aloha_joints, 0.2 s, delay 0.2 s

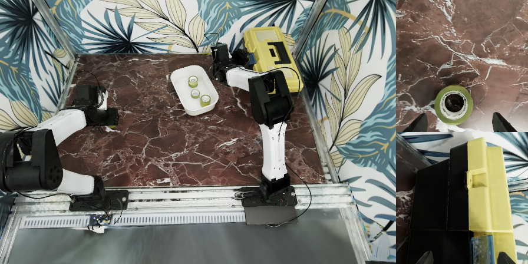R joints 19 124 87 2 57 -42, 553 -259 142, 69 -64 -33, 3 -43 90, 59. L joints 1 79 39 -19 1 0, 323 307 61, 50 -1 -86, 1 -100 1, 63. Camera -174 -34 842, 47 -2 -88, -3 -100 1
[0.023, 1.384, 0.687, -0.328, 0.017, 0.002, 0.70, 0.334, 2.163, 1.521, 0.035, 0.994, -0.731, 0.66]

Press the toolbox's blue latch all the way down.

[0.027, 1.363, 0.678, -0.313, -0.004, -0.001, 0.71, 0.341, 2.190, 1.534, 0.031, 1.021, -0.718, 0.66]
